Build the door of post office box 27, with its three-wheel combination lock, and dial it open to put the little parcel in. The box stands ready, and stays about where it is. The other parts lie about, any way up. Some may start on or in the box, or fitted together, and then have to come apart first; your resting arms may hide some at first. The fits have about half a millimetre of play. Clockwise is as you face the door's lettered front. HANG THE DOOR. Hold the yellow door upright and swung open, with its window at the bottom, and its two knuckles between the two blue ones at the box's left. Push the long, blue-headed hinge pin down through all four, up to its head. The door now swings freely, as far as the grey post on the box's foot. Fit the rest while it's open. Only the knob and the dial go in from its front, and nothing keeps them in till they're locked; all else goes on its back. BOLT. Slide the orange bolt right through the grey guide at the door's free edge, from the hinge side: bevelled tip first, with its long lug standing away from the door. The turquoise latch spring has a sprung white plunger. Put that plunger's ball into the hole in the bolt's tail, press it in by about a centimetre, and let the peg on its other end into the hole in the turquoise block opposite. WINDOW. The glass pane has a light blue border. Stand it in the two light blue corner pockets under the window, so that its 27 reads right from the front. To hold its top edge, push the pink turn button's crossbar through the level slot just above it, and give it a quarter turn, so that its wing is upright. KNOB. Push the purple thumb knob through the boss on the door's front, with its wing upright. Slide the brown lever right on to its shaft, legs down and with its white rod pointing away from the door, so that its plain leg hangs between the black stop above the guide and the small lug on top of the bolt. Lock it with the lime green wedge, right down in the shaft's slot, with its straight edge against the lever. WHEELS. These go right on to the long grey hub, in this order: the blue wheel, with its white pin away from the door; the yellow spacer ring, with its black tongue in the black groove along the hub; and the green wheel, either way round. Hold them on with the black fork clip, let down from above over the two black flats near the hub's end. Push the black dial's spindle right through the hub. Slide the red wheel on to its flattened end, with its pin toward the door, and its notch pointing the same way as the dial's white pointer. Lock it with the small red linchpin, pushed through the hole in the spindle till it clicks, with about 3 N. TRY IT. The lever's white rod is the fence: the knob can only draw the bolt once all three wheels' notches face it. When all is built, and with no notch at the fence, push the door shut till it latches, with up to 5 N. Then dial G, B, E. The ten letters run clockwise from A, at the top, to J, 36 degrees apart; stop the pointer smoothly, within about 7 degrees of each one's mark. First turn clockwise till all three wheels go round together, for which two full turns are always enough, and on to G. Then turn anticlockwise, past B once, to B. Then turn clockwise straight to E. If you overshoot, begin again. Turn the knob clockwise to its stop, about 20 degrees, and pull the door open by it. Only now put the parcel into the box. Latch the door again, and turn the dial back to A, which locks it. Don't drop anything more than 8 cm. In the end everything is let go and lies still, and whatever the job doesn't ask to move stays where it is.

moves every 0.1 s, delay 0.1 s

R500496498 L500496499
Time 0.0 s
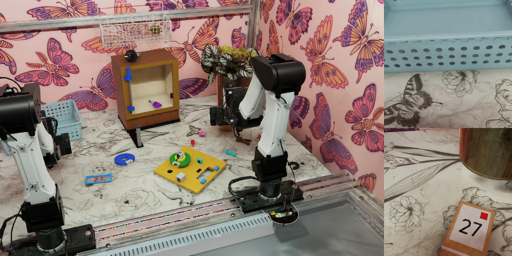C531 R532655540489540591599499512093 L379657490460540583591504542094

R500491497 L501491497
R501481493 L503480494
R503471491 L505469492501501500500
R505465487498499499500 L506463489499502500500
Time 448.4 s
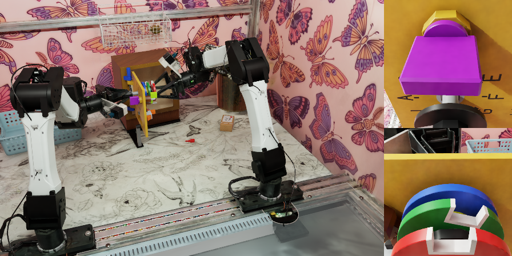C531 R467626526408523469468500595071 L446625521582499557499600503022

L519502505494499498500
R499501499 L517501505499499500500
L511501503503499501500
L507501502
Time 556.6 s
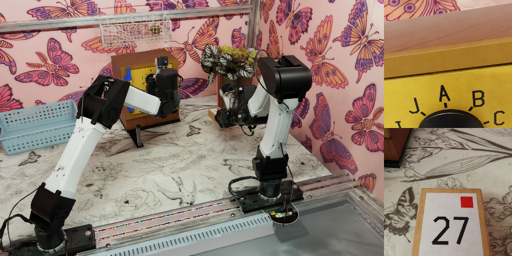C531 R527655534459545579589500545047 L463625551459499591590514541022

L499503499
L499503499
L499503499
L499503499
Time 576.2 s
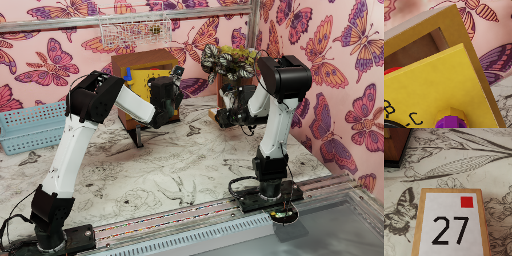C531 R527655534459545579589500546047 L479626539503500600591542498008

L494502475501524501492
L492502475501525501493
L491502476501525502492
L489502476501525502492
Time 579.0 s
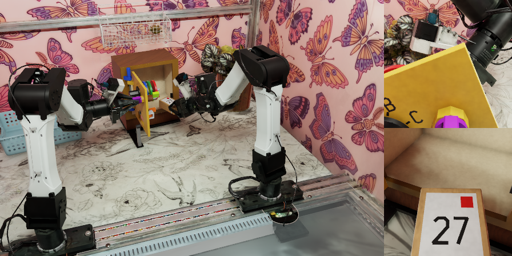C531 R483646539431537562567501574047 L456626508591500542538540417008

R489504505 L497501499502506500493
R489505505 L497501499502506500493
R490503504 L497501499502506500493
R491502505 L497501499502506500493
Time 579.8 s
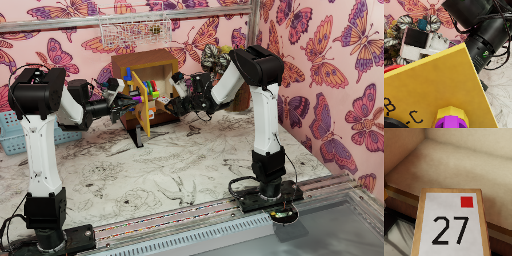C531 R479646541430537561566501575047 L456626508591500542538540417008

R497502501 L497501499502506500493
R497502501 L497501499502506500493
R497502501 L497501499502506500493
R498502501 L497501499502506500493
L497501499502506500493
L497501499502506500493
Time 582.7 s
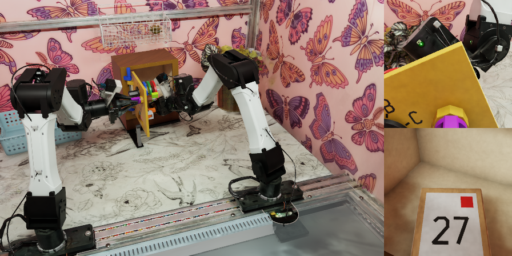C531 R462651555428530562566502575047 L455626508593499536533542416008

R500503500 L499504501
R501503500 L500504501
R501503500 L500504501
R501503500 L500504501
R501503500 L500504501
R500503500 L499504501
L500504501
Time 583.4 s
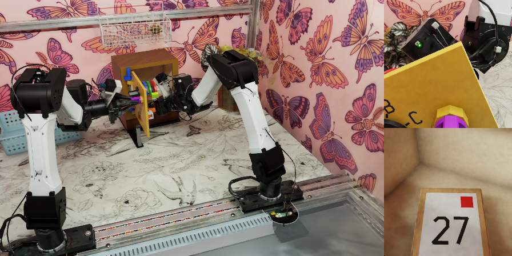C531 R462651555428531562566502575047 L455626508593499536533543416008

L500504501
L499504501
L500504501
L500504501
L499504501
R498500501 L500504501497500500493
R497500503 L500504501496500499493
R495499505 L500504501496500499493
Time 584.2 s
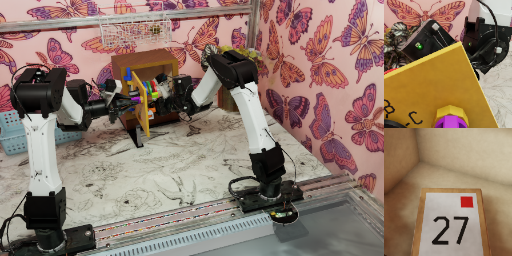C531 R462652555428531562566502575047 L455626508593499536533543416008

R493499506 L500504501496500499493
R494498506 L500504500496500499493
R494499506 L500504500496499499493
R494500506 L499504500496499499493
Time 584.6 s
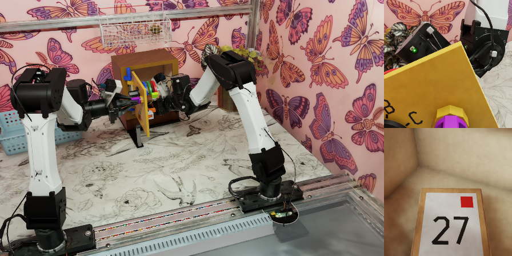C531 R460652557428531562566502575047 L455626508593499536533543416008

R494500505 L500504500496499499493
R494500505 L500504500496499499493
R494500505499499499490 L500504500496499499493
R494500506 L500504500496500499493
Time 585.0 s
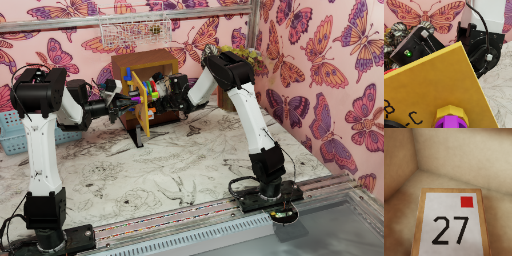C531 R458652559428531562566502575047 L455626508593499536533543416008

R494499506 L500504500496500499493
R494501505 L500503500496499499493
R495501504 L499503500496499499493
R494502504498500499490 L499503500496500499493
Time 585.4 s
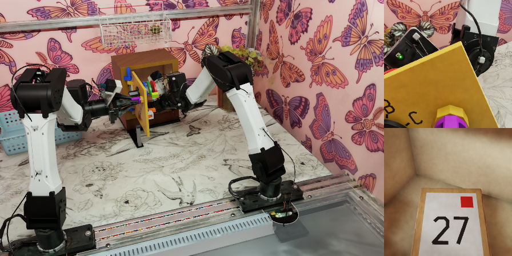C531 R456652561428531562566502575047 L455626508593499536533543416008

R493501505498500498490 L499503500496499499493
R494500505 L500503500496499499493
R494501505498500498490 L499504500497499500493
R495503505498500497490 L500503500497500500493
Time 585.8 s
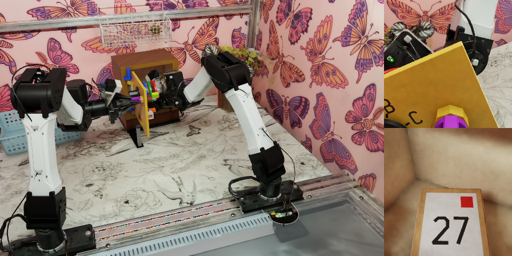C531 R454651562428533561566502575047 L455626508593499536533542416008

R495504505498500497490 L500503500497500500493
R495505505498500497490 L500503500
R495506504497500496490 L500503500
R496505503498500497490 L500503500
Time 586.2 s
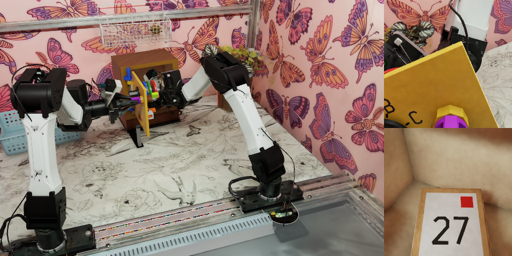C531 R453652564429535561566503575047 L455626508593499536533542416008

R498505502498500497490 L499503500
R500506501 L500503500
R500507501 L500503500
R500506501 L500503500
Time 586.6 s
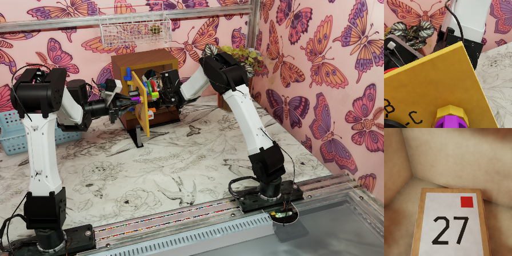C531 R452653564430538560566503575047 L455626508593499536534542416008

R500505501 L499503500
R500505501 L500503500
R500505500 L500503500
R500505501 L500503500
R500505500 L499503500
R500505500 L500503500
R501505500 L500503500
R501505499 L500503500
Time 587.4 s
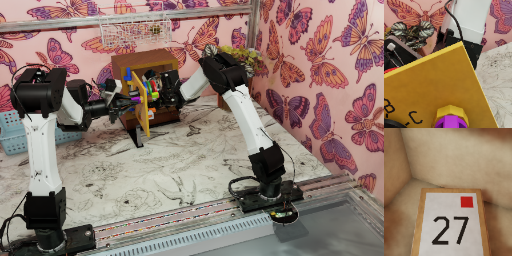C531 R451653564430537561566503575047 L455626508593499536534542416008

R501505499 L500503500
R501504499 L500503500
R501504499 L499503500
R501504499 L500503500
R501504499 L500503500
R501504499 L500503500
R501504499 L500503500
R501504499 L499503500
R501504499 L500503500
R501504499 L500503500
R501504499 L500503500
R501504499 L500503500
R501504499 L499503500
R501504499 L500503500
R501504499 L500503500
R501504499 L500503500
R501504499 L500503500
R500502500 L500503500
R500500500 L499503500
R500500500500500500514 L500503500
R500500500500500500513 L500503500
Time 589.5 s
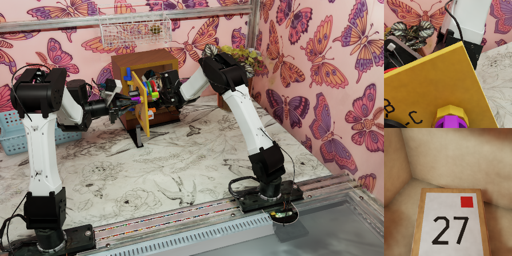C531 R451653565430537561566502575047 L455626508593499536534542416008

R500500500500500500512 L499503500
R498490501 L499503500
R498486502503500503500 L500503500
R498486502503500503500 L500503500
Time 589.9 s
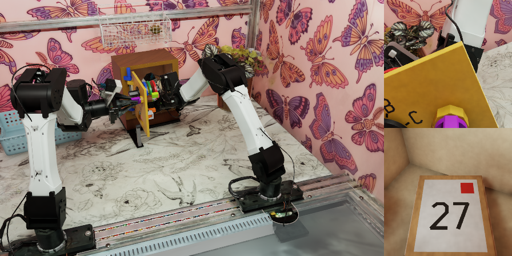C531 R452657564431541560566502575059 L455626508593499536534542416008

R498486502503500503500 L500503500
R498486502503500503500 L500503500
R500486502502500503500 L500503500
R501486502502500503500 L499503500
R504486499502500503500 L499503500
R506485497503500502500 L500503500
R510485493502500502500 L500503500
R513484490 L500503500
R517483487 L499503500
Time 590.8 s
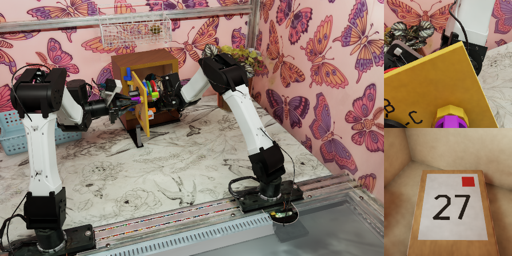C531 R453657562431540560566502575059 L455626508593499536534542416008

R519482485502500502500 L499503500
R523481484503500503500 L500503500
R526479483503500503500 L500503500
R528477482503500504500 L499503500
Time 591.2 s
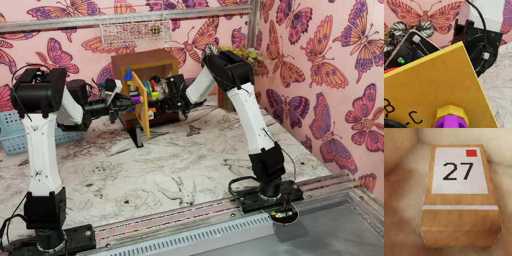C531 R461657555432542559566502575059 L455626508593499536534542416008

R526476483504499504500 L500503500
R521474486504499504500 L500503500
R511474494505499505500 L499503500
R507473496506498505500 L499503500
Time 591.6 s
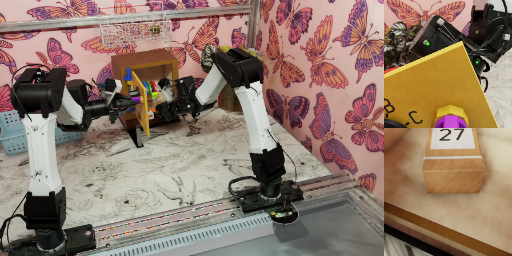C531 R469657549433544559567503574059 L455626508593499536534542416008

R507473496506498505500 L500503500
R509475495506499505500 L500503500
R508473496506499505500 L500503500
R506473498506499505500 L500503500
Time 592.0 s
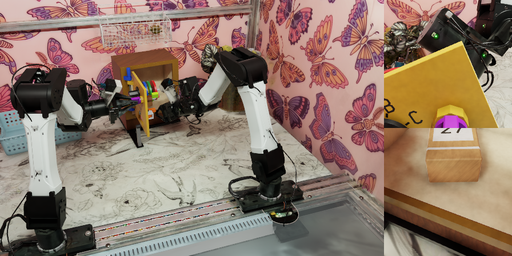C531 R471656546432544559567503574059 L455626508593499536534542416008

R504474500506499505500 L499503500
R505475500506499505500 L499503500
R505476499506498504500 L500503500
R506477498506498504500 L500503500
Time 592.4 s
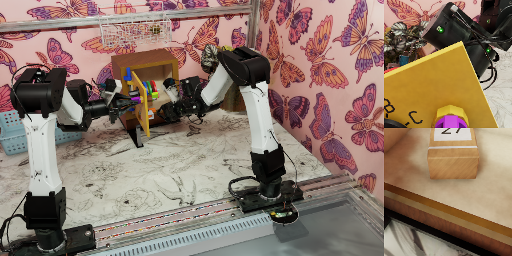C531 R473655545432544559567503574059 L455626508593499536534542416008

R503476500506498504500 L500503500
R501477501506499504500 L499503500
R500478502506499504500 L500503500
R500478502506499504500 L500503500
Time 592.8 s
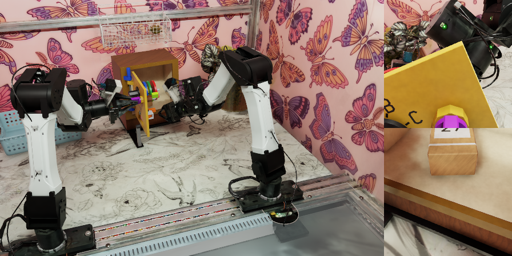C531 R474655544432543559567504574059 L455626508593499536534542416008

R500478503506499504500 L500503500
R499477503506499504500 L499503500
R499480503505499504500 L500503500
R500487502504499503500 L499503500
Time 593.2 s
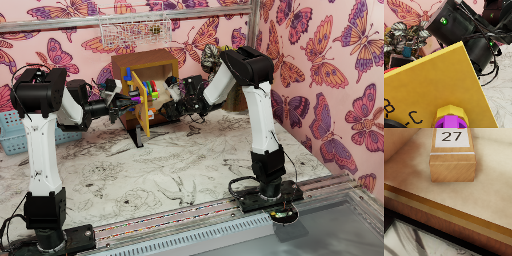C531 R474651544431540560567503575059 L455626508593499536534542416008

R500496501 L499503500
L500503500
R500502500 L500503500
R500503500 L500503500
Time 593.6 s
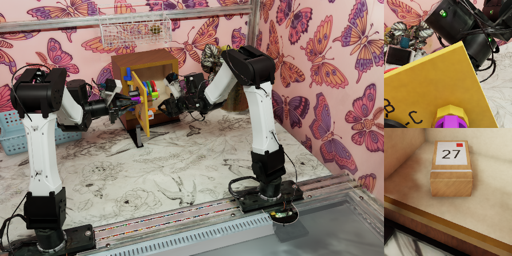C531 R474648545430537561566502575059 L455626508593499536534542416008

R500503500 L500503500
R500503500 L499503500
R500503500 L499503500
R500503500 L499503500
R500503500 L499503500
R500503500 L500503500
R500503500 L500503500
R500503500 L500503500
R500503500 L500503500
R500503500 L499503500
R500503500 L499503500
R500503500 L500503500
R500503500 L500503500
R504502499499501499500 L499503500
R509502499 L499503500
R520501496498504498500 L500503500
R530499494498506498500 L500503500
R539492491499507499500 L500503500
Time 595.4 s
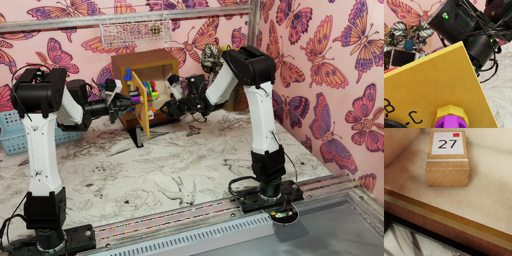C531 R477651544431540561567503574059 L455626508593499536534542416008

R543484492501508500500 L499503500
R539484493502508500500 L499503500
R539487492501508500500 L502503501497498500492
R540491490500508499500 L505503501497497500492
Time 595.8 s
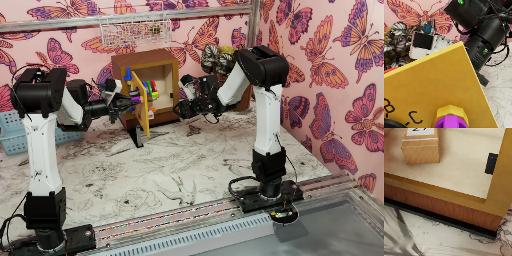C531 R489649541436541566573503569059 L455626508593499536534542416008

R542493489500508499500 L507503502497496500492
R544491490500508499500 L510502504497492500492
R543492489500508498500 L512502505497489499492
R543493489500508498500 L513502506497487499492
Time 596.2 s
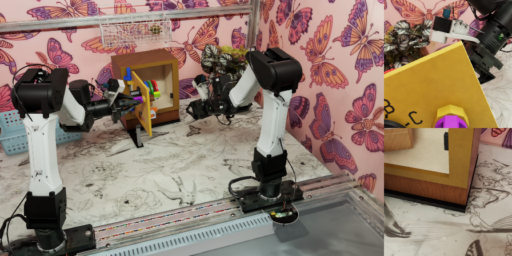C531 R503648538443542571579503561059 L457626509591498540537542417008

R542494487499507498500 L514501509497485499492
R542496487498507498500 L515501510497483499492
R539497486498506498500 L515501511497482500492
R537499485498505498500 L517500514496478499492
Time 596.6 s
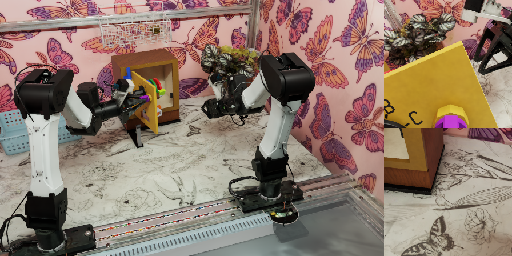C531 R520645535453542577586501551059 L463626512583497555551542425009

R536500483498505498500 L518499517496476499492
R528501485498503498500 L519499520496473499492
R520500487498502499500 L518498521496473499492
R508501491 L517498524496473499492
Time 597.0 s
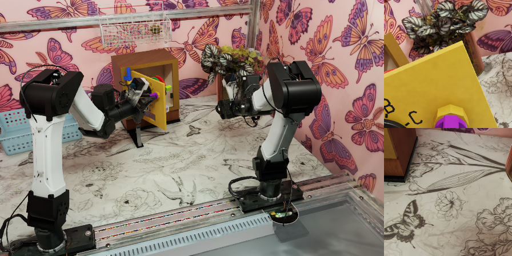C531 R530645532459544580589500545059 L469626517569497572567541438009

R502502493 L517497527497473498492
R499502494 L515497529497473498492
R499500495 L513497529498473498492
R499499496 L511496529497473498492
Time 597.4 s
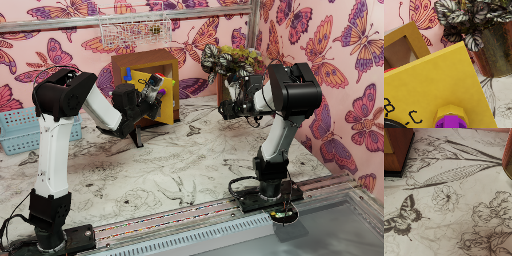C531 R531645531460545580589501545059 L474626525546498589582540459009

R499499497 L509496530498473498492
R499499498 L507496530498473498492
L505496530498473498492
L503496530498473497492
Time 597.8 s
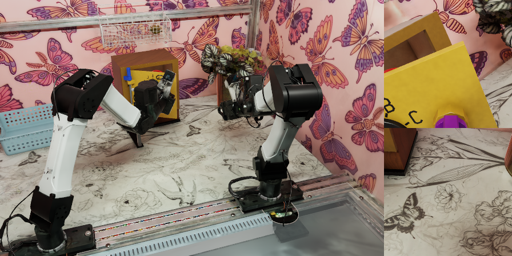C531 R531645530459545579589501546059 L478626535516498599591540486009

L501496530498473497492
L499496529498474498492
L498496528499475498492
L498496524499477498492
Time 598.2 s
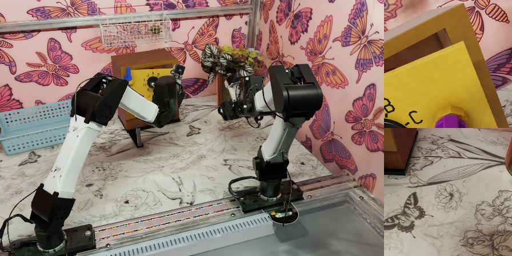C531 R531645530459545579589501546059 L479626545490498600591540510009

L498496521499479498492
L499496511499487498492
L499496508499490498492
L500497507499491498492
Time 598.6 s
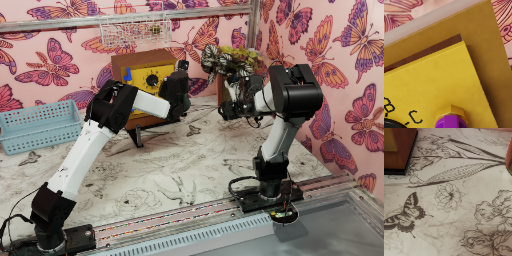C531 R531645530459545579589501546059 L477626551470498595587539528009

L499496509499491498492
L498496509499493498492
L497497506499496499492
L495497506500497499492
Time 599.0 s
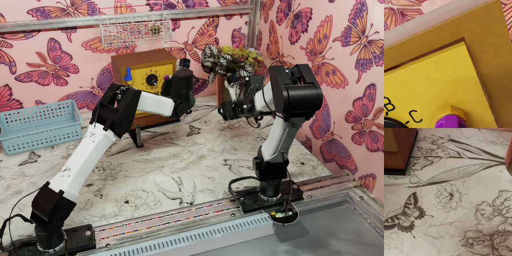C531 R531645530459545579589501546059 L477626553461499592585539536009

L493497506500497499492
L492497506
L490497506
L490497506
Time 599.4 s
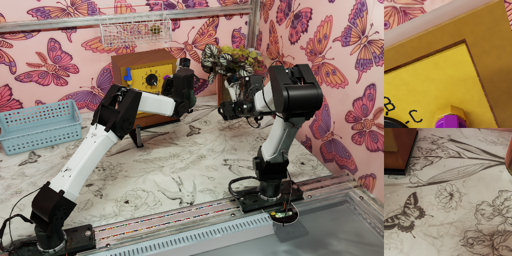C531 R531645530459545579589501546059 L477626554459499591584539538009

L490497506
L490497506
L490497506
L490497506
L491497505
L492497504
L492497503
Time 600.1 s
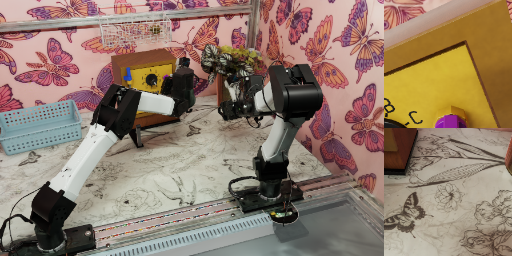C531 R531645530459545579589501546059 L476626555459500591584539537009

L493497503
L493497503
L496497502502499496492
L498497501503500494492
L498497501506500489492
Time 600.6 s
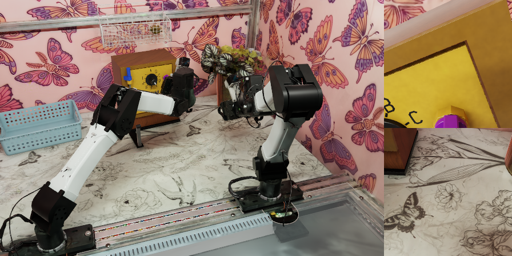C531 R531645530459545579589501546059 L476626555459500591584538538009

L498497501507500486492
L498497501509500483492
L498497501509500482492
L498497501509500481492
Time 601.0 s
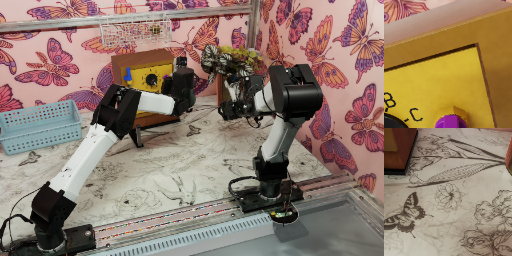C531 R531645530459545579589501546059 L476626555459500591588527539009

L498497501510500481492
L498497501509500483492
L498497501508500485492
L498497501506500489492
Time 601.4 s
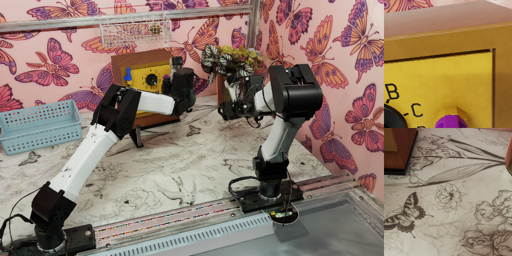C531 R531645530459545579589501546059 L476626555459500591591510540009

L498497501504499493492
L499497500503500495492
L500497500502500496492
L503497498502500497492
